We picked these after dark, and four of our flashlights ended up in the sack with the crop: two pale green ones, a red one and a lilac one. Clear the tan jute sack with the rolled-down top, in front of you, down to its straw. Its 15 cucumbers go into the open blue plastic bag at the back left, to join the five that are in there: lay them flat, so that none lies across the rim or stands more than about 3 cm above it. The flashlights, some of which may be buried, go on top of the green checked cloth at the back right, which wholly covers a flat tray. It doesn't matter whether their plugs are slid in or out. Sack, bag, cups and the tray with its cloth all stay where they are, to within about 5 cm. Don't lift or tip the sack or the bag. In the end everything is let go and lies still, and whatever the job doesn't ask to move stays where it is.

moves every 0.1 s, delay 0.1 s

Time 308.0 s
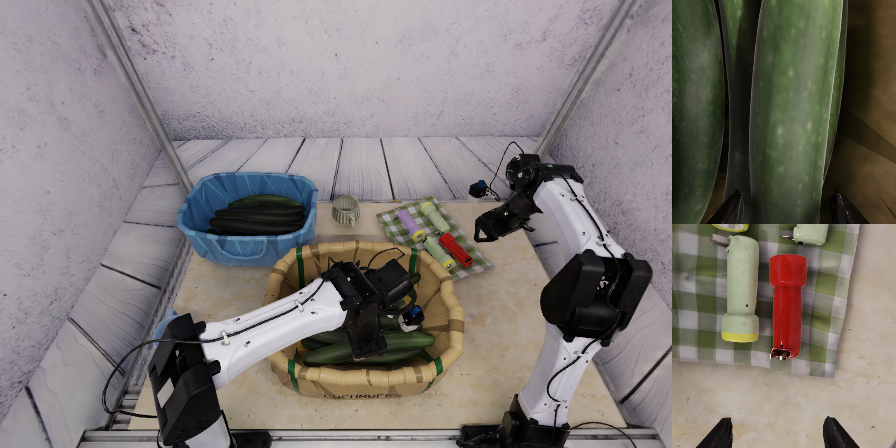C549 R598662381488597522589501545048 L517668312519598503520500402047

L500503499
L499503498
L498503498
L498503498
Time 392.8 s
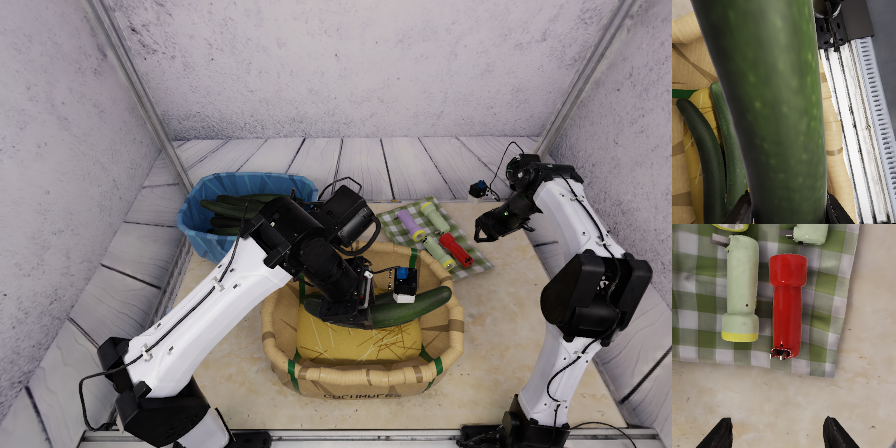C549 R598662381488597522589501545048 L514628308550586489483498402035

L501507501
L500504501
hold
hold
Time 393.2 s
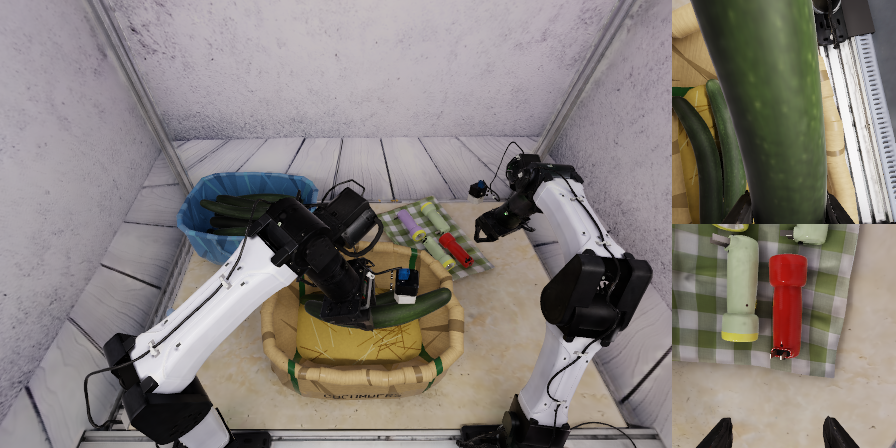C549 R598662381488597522589501545048 L514630309549587488483496402035

hold
L494499508503499501500
L488499516505499501500
L478500532510497502500
L470500544515496503500
L462500556520496505500
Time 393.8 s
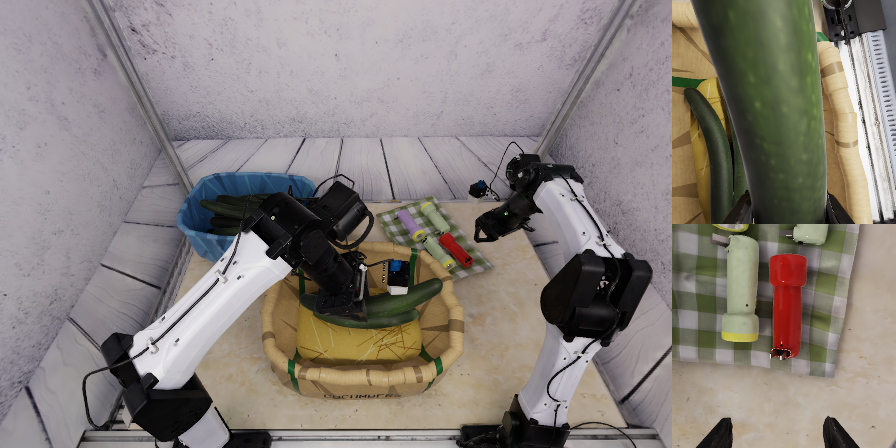C549 R598662381488597522589501545048 L511630315549587492486499401035

L457499564523496506500
L454499569525496507500
L454498571527496507500
L455499573527497508500
